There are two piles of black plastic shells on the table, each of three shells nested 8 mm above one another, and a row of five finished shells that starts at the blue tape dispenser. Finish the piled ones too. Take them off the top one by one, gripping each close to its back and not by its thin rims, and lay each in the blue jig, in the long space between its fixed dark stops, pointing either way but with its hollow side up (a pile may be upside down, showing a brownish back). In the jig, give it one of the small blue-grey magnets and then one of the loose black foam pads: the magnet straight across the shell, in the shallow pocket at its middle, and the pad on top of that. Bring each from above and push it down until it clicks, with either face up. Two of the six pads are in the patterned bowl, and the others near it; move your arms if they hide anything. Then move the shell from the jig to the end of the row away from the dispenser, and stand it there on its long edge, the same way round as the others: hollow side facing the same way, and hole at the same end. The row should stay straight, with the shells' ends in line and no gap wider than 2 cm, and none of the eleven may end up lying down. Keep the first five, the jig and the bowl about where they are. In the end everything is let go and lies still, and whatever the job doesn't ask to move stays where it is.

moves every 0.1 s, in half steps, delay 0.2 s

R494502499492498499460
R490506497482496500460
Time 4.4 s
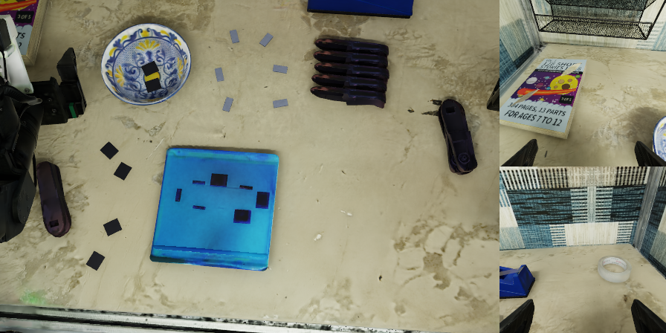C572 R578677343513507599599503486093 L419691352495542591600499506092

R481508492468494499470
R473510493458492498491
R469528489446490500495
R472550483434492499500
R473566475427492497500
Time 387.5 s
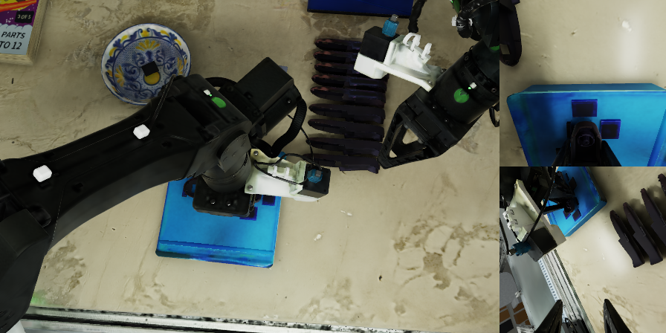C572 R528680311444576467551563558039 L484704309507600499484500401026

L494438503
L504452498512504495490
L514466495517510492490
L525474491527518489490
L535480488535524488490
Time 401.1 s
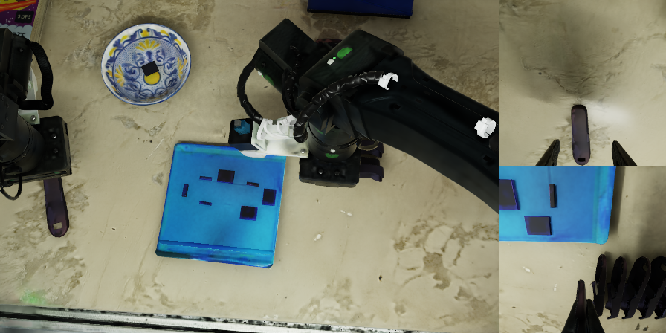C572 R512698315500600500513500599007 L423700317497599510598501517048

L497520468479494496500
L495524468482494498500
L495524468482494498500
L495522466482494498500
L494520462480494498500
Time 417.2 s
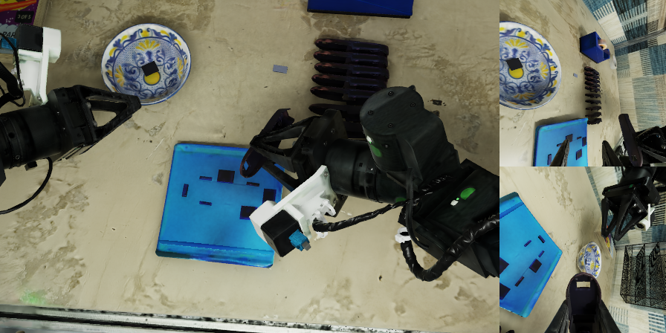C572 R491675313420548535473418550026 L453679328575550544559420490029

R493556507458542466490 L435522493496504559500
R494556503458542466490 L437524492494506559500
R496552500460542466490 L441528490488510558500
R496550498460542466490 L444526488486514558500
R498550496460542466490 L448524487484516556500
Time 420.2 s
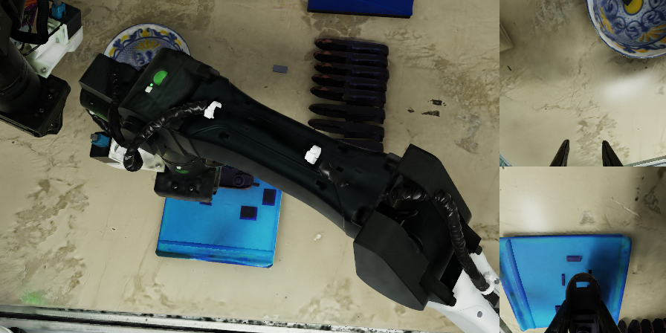C572 R474698312504600502515497599026 L426688327500600500590500456029

hold
hold
hold
hold
hold
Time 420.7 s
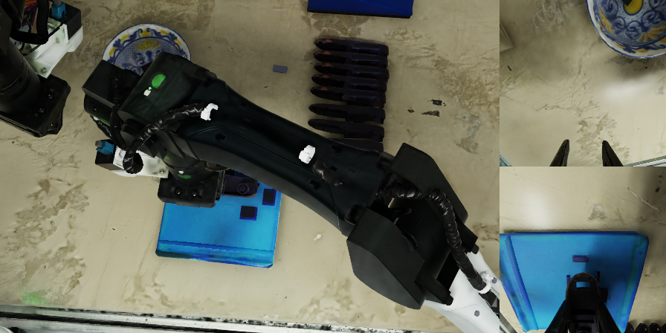C572 R475700310506600499515500599026 L426688327500600500590500456029

R502504502
R502510504
R504516504
R501510506
R497508508
R495502509505500506490
R495502509505500506490
R495502509505500506490
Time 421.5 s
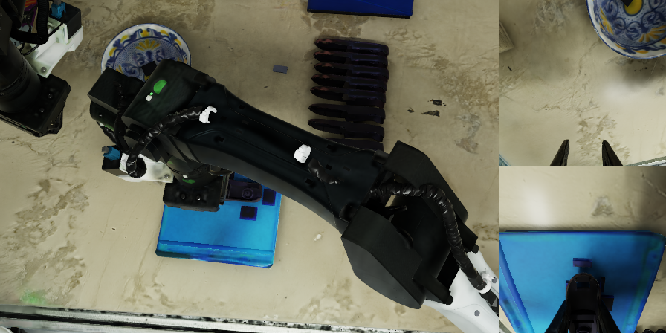C572 R476704309508600498515501599026 L426688327500600500590500456029

R495496509505500506490
R495494509505500506490
R495494509505500506490
R495494509505500506490
R495492509505500506490
R495494509505500506490
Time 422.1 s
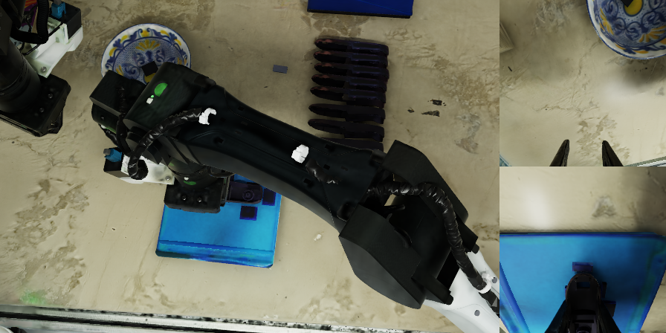C572 R476705309509600497515501599026 L426688327500600500590500456029

R495494509504500504490
R497494506
R497494506
R497494506
R497494506
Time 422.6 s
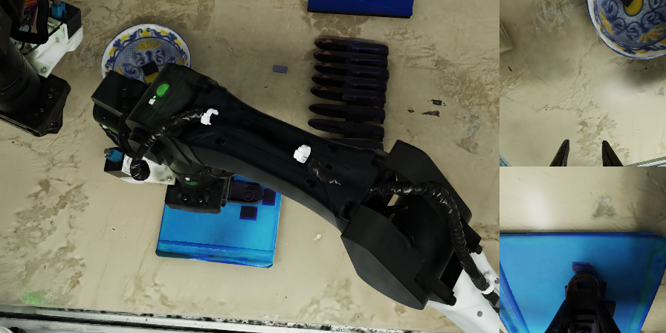C572 R476705309508600498515501599026 L426688327500600500590500456029

R497494506
R496494504
R496494504
R496494504
R502494500
R502494500
R502494500
R502494500
R502494500
R502496498
R504498498
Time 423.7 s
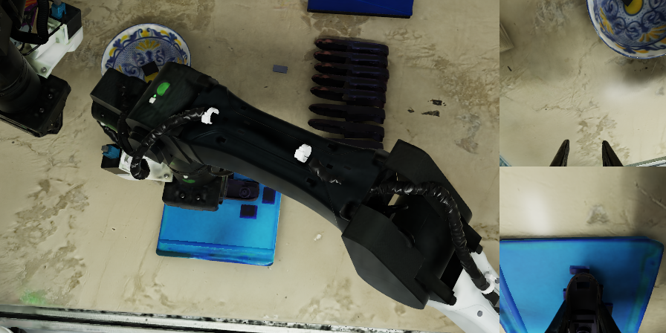C572 R475705311506600499516500599026 L426688327500600500590500456029

R506500495
R503500494
R503500494
R501500494
R502500496
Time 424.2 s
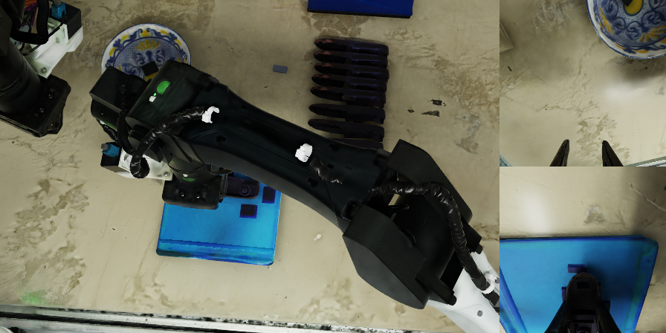C572 R475705311506600500516499599026 L426688327500600500590500456029

hold
hold
R500500498500500500514
hold
hold
R500500500500500500491
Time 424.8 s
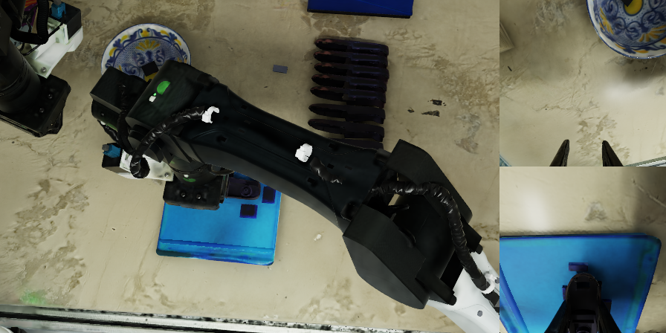C572 R476705311507600500516499599033 L426688327500600500590500456029

R500500500500500500490
R500500500500500500494
hold
hold
hold
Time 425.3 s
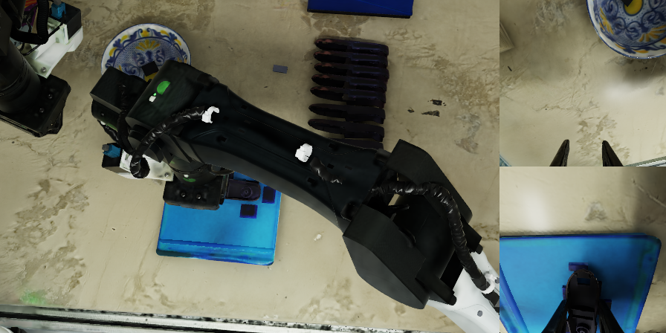C572 R476705311507600500516499599030 L426688327500600500590500456029

R497504494
R493508491
R495508492
R495508494
R495508494
R495506494
R495506494
R495506494
R495506494
R496506496
R498504500
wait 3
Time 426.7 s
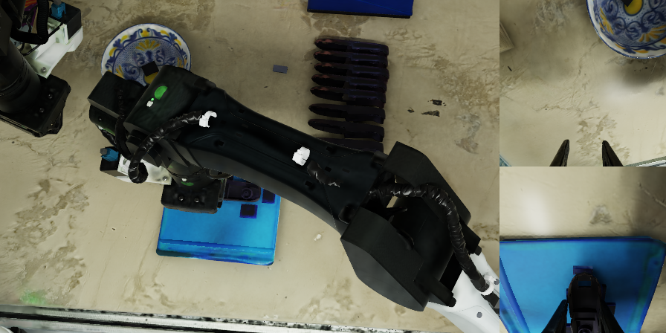C572 R475705310506600500515499599030 L426688327500600500590500456029

R502502500500500500514
R502502500500500500514
R502502500500500500508
hold
hold
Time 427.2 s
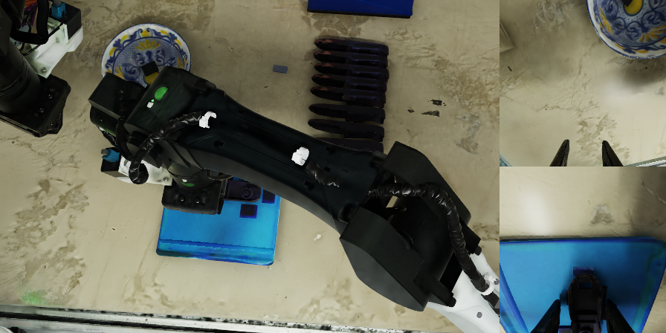C572 R475706310507600500516499599043 L426688327500600500590500456029

hold
R496472502502500504500
R494446505503500506500
R494430505503500506500 L516494518502508500505
R496422504 L532490537502518498505
R514444503498504504495 L552484559504528498500
R534468499492506503495 L561488570502534496500
R544484498488510503500 L565498566500536496500
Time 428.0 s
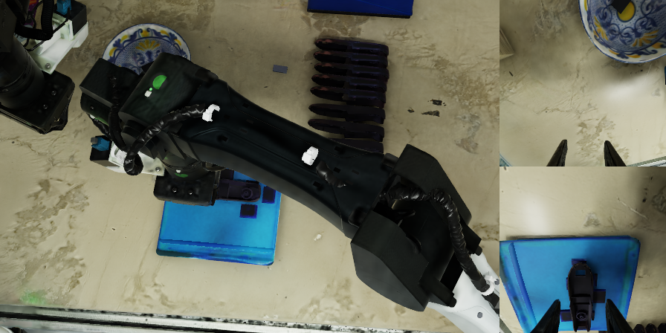C572 R473698311503600502516498599042 L428686330500600502588501452033

R550488501483514510500 L570502557498538496500
R549486505482518518500 L576504553496538496500
R547480503480520522500 L580504552495538494500
R540476502481520526500 L581510548495538494500
R534478499481518528500 L582514540495538494500
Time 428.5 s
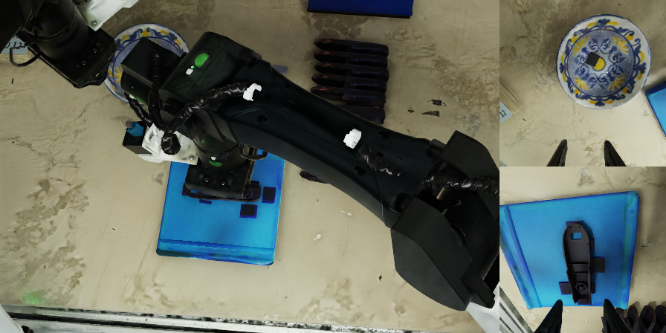C572 R484695311501600494524506597039 L441683344502600506575503434033

R536482496479518526500 L584518536495538494500
R534480497479518526500 L590520531495540492500
R532476497479518526500 L591524529495538492500
R534474497481518526500 L591528525495538494500
R532472495481516526500 L594532519495538494500
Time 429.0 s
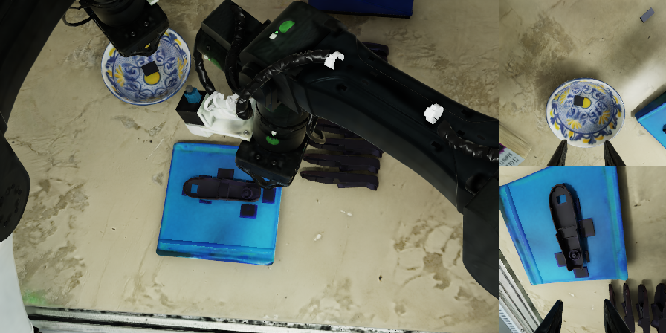C572 R496692311488598483537520591039 L457684353505600508558503418033

R532472495481516526500 L594534515495540494500
R532472495481516526500 L596536510495540494500
R518480494486508520500 L567532505495528494500
R515480492486508520500 L564538499493528495500
R517480492484510522500 L570542497494530497500
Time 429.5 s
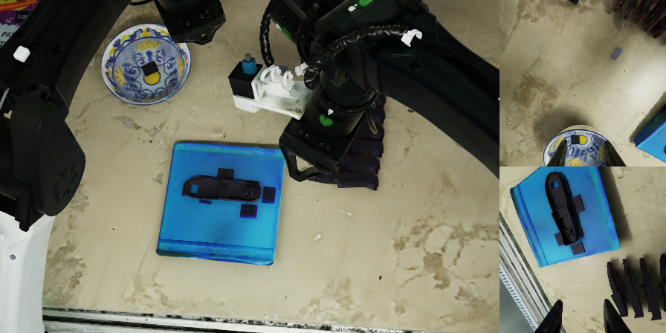C572 R506687312472593476547535581039 L477687358510599508536504407033

R527478489480512522500 L587548501497534494500
R521480494486510520500 L572546497496528496500
R518480494486510520500 L569548487494528497500
R513482489486508518500 L561544492495524494500
R513482489484508518500 L557544492495524494500
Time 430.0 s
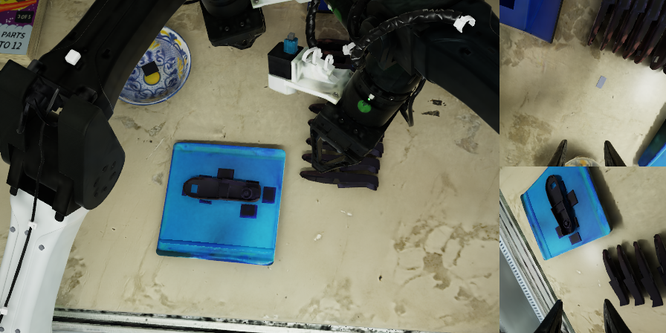C572 R512684313462589473551544574039 L489691357512599507519504402033

R513482491486506518500 L551544491495522494500
R511484489487506515500 L550542493495520494500
R507486485487504513500 L544538494496516496500
R501486486489500511500 L536532496496512496500
R503486490489502513500 L523536494494508499500
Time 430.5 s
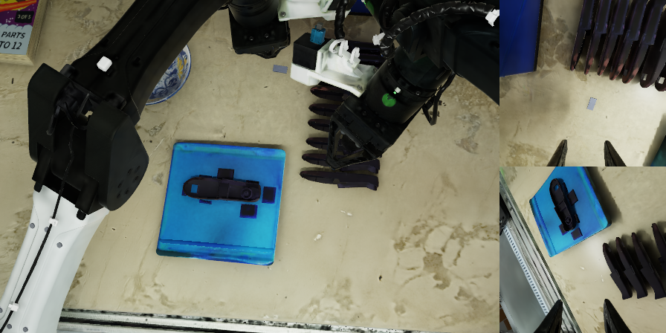C572 R515683313456585471553551568039 L496695357514599506509505401033

R507486489487506515500 L513538493492506499500
R511486491486510516500 L511542493492504499500
R511484491486510518500 L509548493490504499500
R509482491486510518500 L509550493490504501500
R503484490487506515500 L512542495492504499500
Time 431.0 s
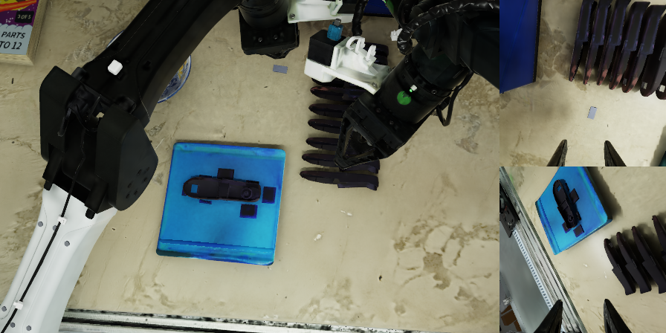C572 R518682313450581470554557562039 L498697356514599506507505400033

R499486488491502513500 L512540495492504499500
R495488488493498511500 L512538495492504499500
R493490489495498509500 L510538495492504499500
R495490490495498509500 L510538495492504499500
R495490490495498507500 L512536495492502499500
